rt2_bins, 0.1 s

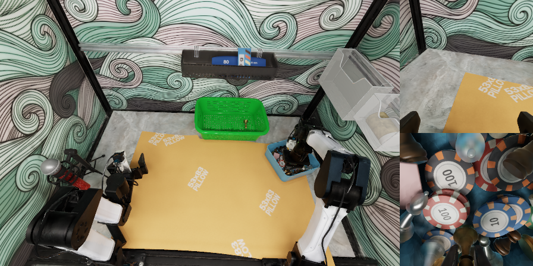R 390 -381 36, -1 0 -100, -13 -99 0, 17. L 358 317 120, 98 14 -12, 15 -99 8, 94. Camera -58 18 814, 63 2 -78, 4 -100 1

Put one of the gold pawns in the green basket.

0 129 128 135 128 128 128 255 128 128 128 128 128 128 0
